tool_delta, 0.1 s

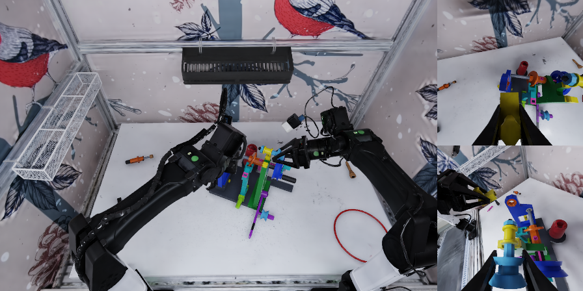R 178 602 469, -87 46 15, 35 40 85, 40. L 12 584 466, 15 66 74, 97 3 -22, 26. Camera 876, 0 76 65, 100 0 0

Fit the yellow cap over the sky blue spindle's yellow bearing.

R486492503503501498495 L462551480495498504495
